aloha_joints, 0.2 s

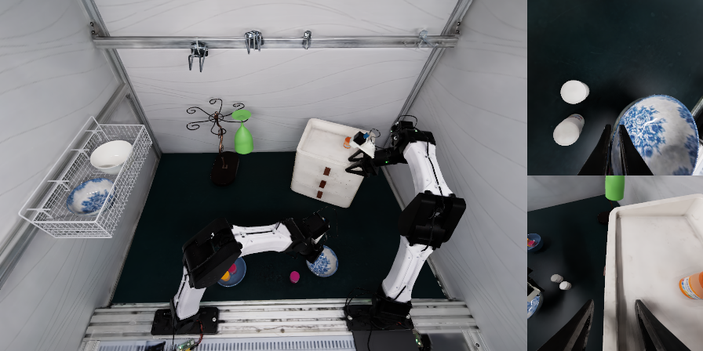R joints -12 117 119 -77 -49 -71, 446 -265 253, 32 70 -64, 91 -41 0, 52. L joints -65 113 78 -27 2 -18, 204 -118 59, 16 -42 -89, -73 -66 18, 9. Camera -130 65 879, 64 -1 -76, -2 -100 0
[-1.126, 1.975, 1.357, -0.479, 0.035, -0.314, 0.10, -0.206, 2.034, 2.068, -1.350, -0.859, -1.247, 0.59]

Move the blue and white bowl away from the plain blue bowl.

[-1.130, 1.996, 1.357, -0.389, 0.030, -0.336, 0.00, -0.206, 2.034, 2.068, -1.350, -0.859, -1.247, 0.58]
